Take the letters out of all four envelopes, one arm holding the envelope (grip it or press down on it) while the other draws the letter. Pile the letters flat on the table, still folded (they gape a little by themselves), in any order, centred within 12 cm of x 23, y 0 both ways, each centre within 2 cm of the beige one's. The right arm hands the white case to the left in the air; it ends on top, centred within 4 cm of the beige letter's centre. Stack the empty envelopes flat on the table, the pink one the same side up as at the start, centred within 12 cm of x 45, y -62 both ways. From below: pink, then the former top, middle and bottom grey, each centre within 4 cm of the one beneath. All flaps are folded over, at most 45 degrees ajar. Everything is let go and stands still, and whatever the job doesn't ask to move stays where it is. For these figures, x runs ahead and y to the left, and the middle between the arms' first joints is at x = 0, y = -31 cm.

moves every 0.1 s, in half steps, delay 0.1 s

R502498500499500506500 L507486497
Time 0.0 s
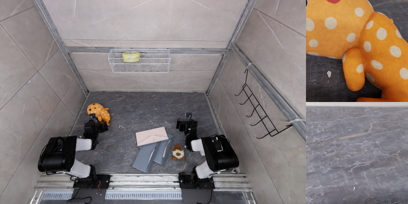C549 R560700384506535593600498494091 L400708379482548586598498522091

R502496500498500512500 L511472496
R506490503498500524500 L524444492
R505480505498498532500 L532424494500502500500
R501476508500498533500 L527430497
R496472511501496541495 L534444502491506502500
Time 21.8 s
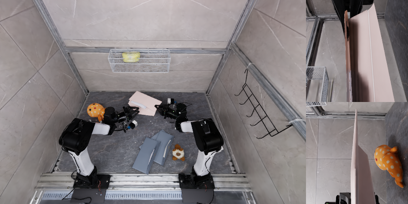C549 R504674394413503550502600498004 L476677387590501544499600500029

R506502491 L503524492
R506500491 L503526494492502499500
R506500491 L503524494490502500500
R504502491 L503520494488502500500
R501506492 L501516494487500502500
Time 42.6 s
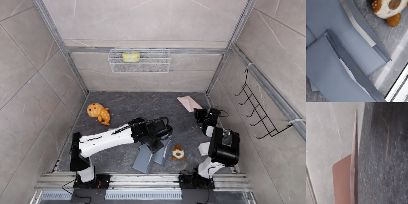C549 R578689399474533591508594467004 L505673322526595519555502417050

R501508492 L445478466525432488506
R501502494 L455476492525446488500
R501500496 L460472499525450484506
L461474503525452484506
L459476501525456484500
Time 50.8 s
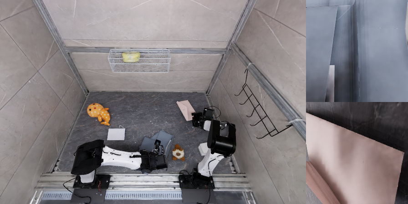C549 R578711397481565573516576437054 L503712322517582555593504464000

R512494443 L484408509524520504500
R507472448495498505500 L483392515530524505500
R501450451493496507500 L478388520534528512500
R488436457494492509500 L476394528540530515500
R477430469496490511500 L479398535542532516500
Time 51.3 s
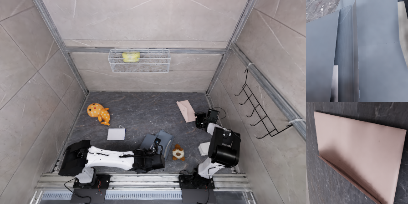C549 R581700390482564575516577438054 L500695324522573565587516453000

R459456482499486518500 L484416542543534518500
R444484484498482522500 L487434546543536518500
R436502484497480526500 L489444549545536519500
R427504489499478528500 L494442554546534517500
R423500490501478529500 L500432553546536513500
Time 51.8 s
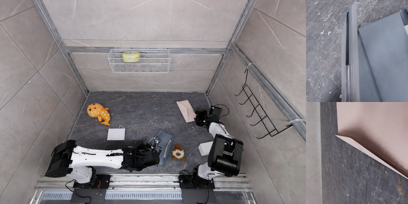C549 R575692389473561575516579441054 L497685331528561574573537442000

R423498490503478529500 L505426552545536510500
R425498490505478529500 L505428552545536508500
R426494492507478530500 L505432552545538508500
R428492493509478528500 L502446555545540508500
R428490495509478528500 L500454557545542508500
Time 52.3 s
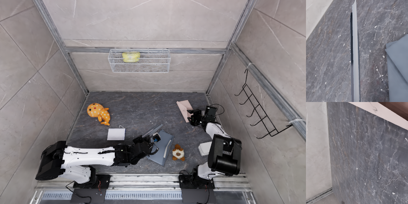C549 R561690389454552572512584446054 L493678342537544582554562442000

R428492495507478528500 L500458557546544506500
R428494495507478528500 L502456555546548502500
R428496495507476530505 L504450554549550501500
R430502493505476529505 L507446552551552499500
R430504493503476529500 L509442550553554500500
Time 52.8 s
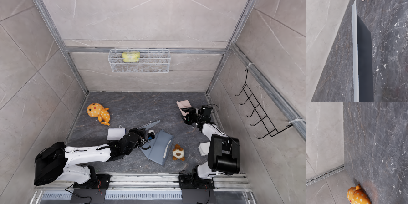C549 R550686389440541569507588453057 L487681355546535582536577447000

R430502493503476527500 L510444547555554500500
R430500493505476527500 L508452544554556504500
R432500494505478527500 L507456538554556504500
R434502492505478527500 L506454536556556504500
R434498492505478527500 L504454533558558507500
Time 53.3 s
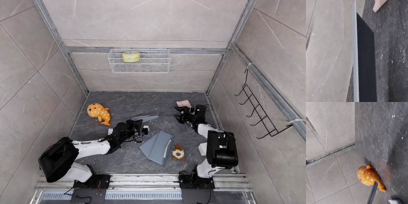C549 R536683390426528561500591459058 L482680371562521576518590461000

R434496492505476527500 L502454531558558507500
R435496490505476525500 L504448531560558507500
R455500490503482519500 L516436513553548502500
R457500488503482519500 L517434507551544499500
R461498489503484519500 L511442504547542500500
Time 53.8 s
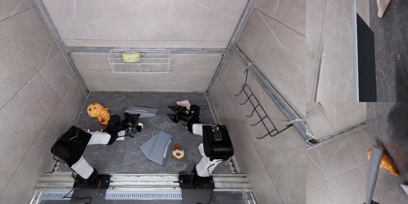C549 R526681390417516554494592462058 L478682381574514565504597475000

R459504488503484517500 L506452509542538502500
R461504489501484514500 L499458508536528501500
R469502490502486513500 L505460495531526500500
R473504491502488513500 L510462490527522499500
R475504493502488511500 L507464493523520498500
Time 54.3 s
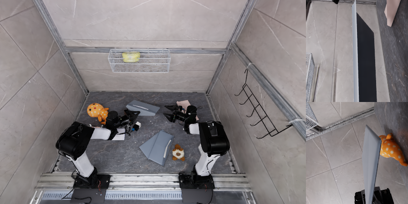C549 R520680390413508549489593464058 L478679384582508556499599488000

R477504494502490511500 L503466496521516498500
R479502494501490508500 L501468494519514497500
R478500496502490509500 L503470492517512497500
R482502497501490506500 L504470491517512497500
R486506497501492506500 L504470491515510497500
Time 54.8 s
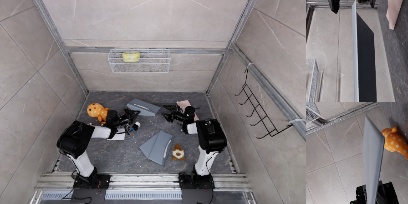C549 R516678390411503545486593466058 L478679385584506553498600491000

R493510495499494504500 L503470492515510497500
R495512495 L501474494513508496500
R495512495 L501480496511506498500
R495514495 L501488496504502499500
R495514495 L500496498
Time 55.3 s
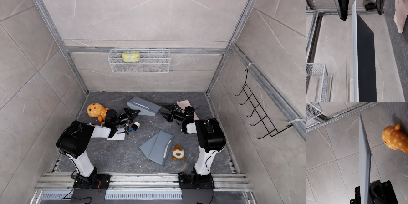C549 R515679390410501544485593466058 L479675384587502550499600498000

R497508495
R498504498
hold
hold
R500504500
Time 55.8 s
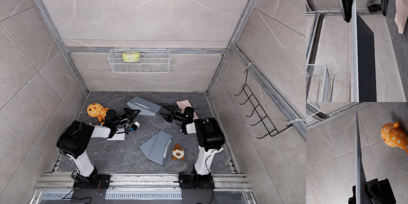C549 R514679389409501542485593465058 L479675384587502550499600498000

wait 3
R493502503498502500495
R485502505498502500495
R468502510498506500478
R456504518498508500480
R459500525498512500481
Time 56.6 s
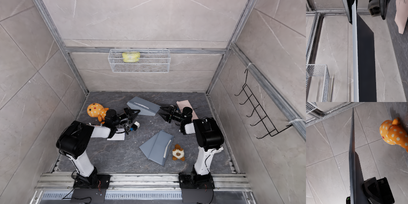C549 R509680388409501541485592465035 L479675384587502550499600498000

R471498527500512500491
R491498527498512500485
R500500522498512500489
R503500519498510500488
R501500514498508500493
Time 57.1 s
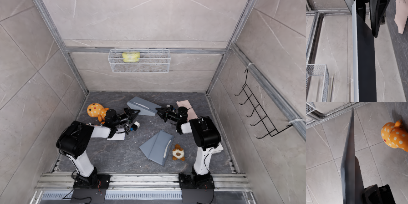C549 R505680390410501544484593465014 L479675384587502550499600498000

R501500514498506500494
R500500512
R498502512
R498502512
R498502512498504498494
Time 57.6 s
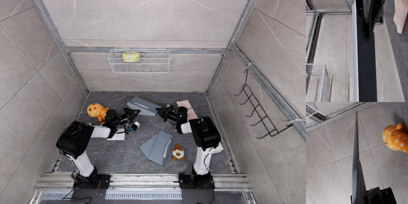C549 R505679391411501545484593466006 L478675384586502550499600497000

R496502509498502498494
R498502510
R498502510
R499502508 L500498498502500498530
R499504508 L500498498502500498530
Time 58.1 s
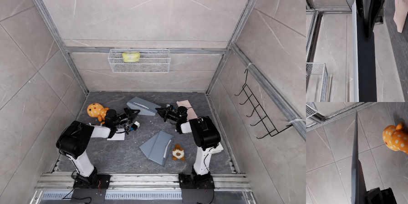C549 R504679391410501544484592465004 L478675384586502551499600497009

R499504508 L500500498502500500520
R503500507 L500506500
R503498505 L500508500
R502496502 L500508500
R504492503509502498496 L490506478498502502500
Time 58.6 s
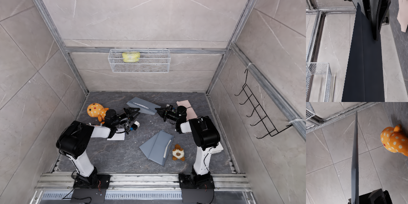C549 R504680392411502545485592465004 L478674384586500551500600499029

R504488503515502495496 L479502458498504502500
R504482503527500489496 L469492437498508502500
R503474505535500484496 L464478428500510500500
R504474503531500485496 L473482446500508500500
R504468501538500483496 L486482467495508503500
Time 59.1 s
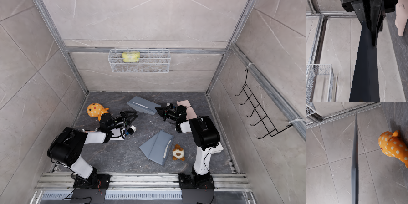C549 R504680393411503546490596474004 L473672374587500549500600499029

R506460499542500481496 L496484489491506504500
R505450497551500479496 L494478499487504506500
R505444497555500478496 L497466506489504506500
R505446495557500476496 L498460510488502508500
R505450495557500476496 L499462508486502508500
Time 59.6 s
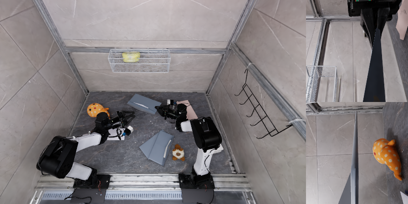C549 R504677393411504546503600498004 L471666372588503547499600496029

R503452492555500476496 L498472510484502507500
R502454490555500476496 L499478514484502507500
R500452488555500476496 L507492528484502509500
R498452487558498474496 L516498535486504508500
R495452485558498474496 L522508545486504508500
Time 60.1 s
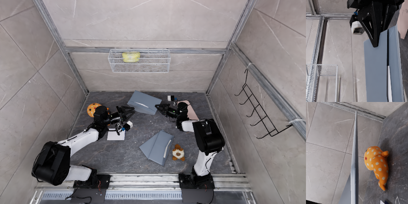C549 R504672393412504546518594527004 L472658374588508547496600491029

R493454482557498476496 L527520552484504507500
R493458482549498478496 L524522545486502508500
R495464483540500483496 L522514537491502506500
R500474490520500493496 L516512521495502503500
R503482494504500503496 L511514516
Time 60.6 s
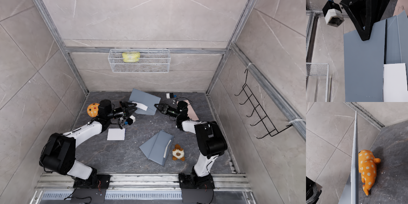C549 R503668391411503546531579553004 L475660382588514546493598484029

R506492501481500513496 L508522512502500500500
R508500503468500520496 L508526512504500499500
R509506508456500527496 L508530510509500498500
R508514510452500528496 L506538509507502497500
R509516508450500529496 L508542510509502498500
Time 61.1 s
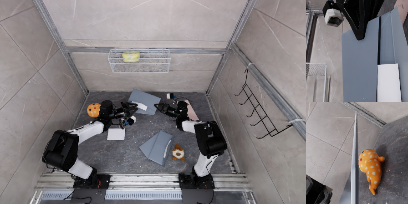C549 R503670392411504546523590537004 L475665384588512547494599486029

R509512506449500531496 L508544510511502496500
R511510506449500531496 L508556510513502494500
R511512504449500531496 L508562510516502493500
R510508500463498526496 L507544507514502492500
R509504498472498521496 L507532505514502492500
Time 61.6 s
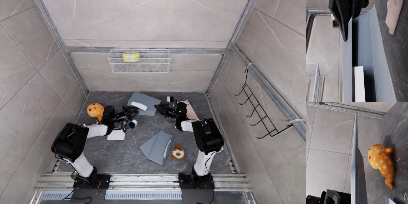C549 R503674393412504547510599510004 L476676385588509547495599490029

R507502495477498516496 L508520503516502491500
R507502493481498513496 L508524503514502492500
R507502493488498510496 L506526501507502495500
R507502493493498507496 L506514499505502497500
R507502493495498505496 L506502499
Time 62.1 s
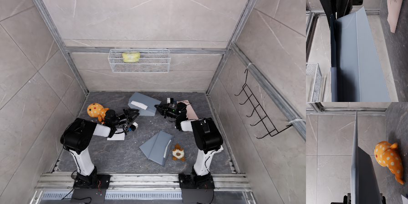C549 R503674394412503547503600498004 L476680386588503548499600497029

R507504493 L506504499
R507502493 L506504499
R507504493 L506498499
R503506492 L506492499
R501504494 L506488499
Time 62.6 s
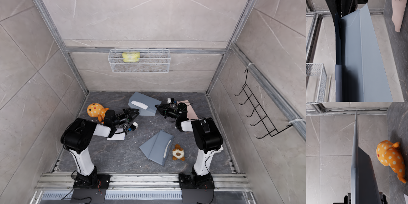C549 R504674393412502547501600497004 L476679386588501548499600499029

R499502496 L506482499
L506480501
L506482503
L506486503
L505490505
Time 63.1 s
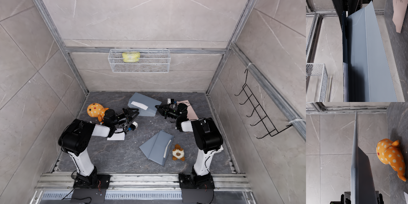C549 R504675393411502546500600497004 L476677385588502548499600498029

L507490505
L507490505
L507488505
L506490503
L504494501
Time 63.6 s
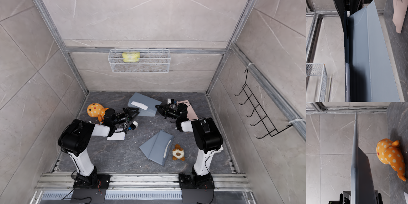C549 R504675393411502546500600497004 L476676386588502548499600498029

hold
hold
hold
hold
L499498506
L498500512
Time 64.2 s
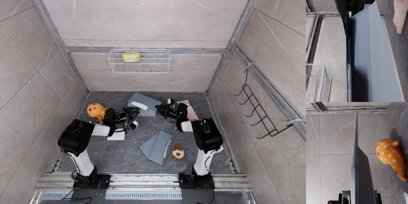C549 R504675393411502546500600496004 L477676386588502547499600497029

L502500523
L505508529
L510518532
L512530535493500503500
L509534528491500502500
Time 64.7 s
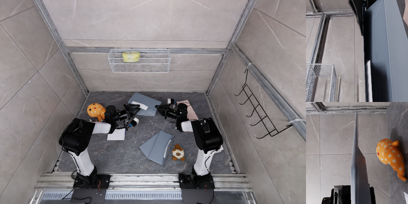C549 R504675393411502546500600497004 L478672391588499547501600502029

L506528521491500502500
L502526513491500502500
L501524508493500503500
L501526504493500503484
L499526504493500503484
